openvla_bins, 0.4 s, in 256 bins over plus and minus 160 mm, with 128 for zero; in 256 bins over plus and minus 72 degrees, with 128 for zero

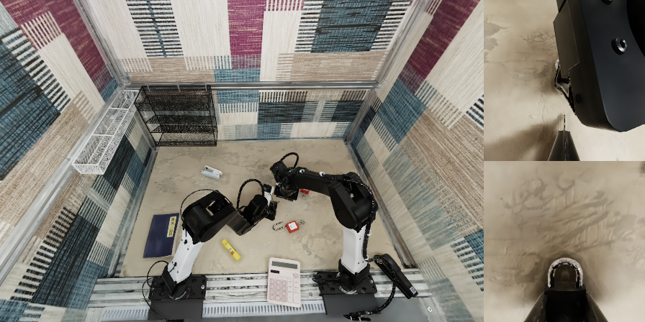R 207 165 982, 10 41 91, 95 23 -21, 32. L 154 200 948, 67 -16 72, 74 18 -65, 1. Camera 884, -2 -63 -77

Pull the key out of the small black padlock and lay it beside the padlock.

128 128 128 128 128 128 49 128 128 128 128 128 128 0
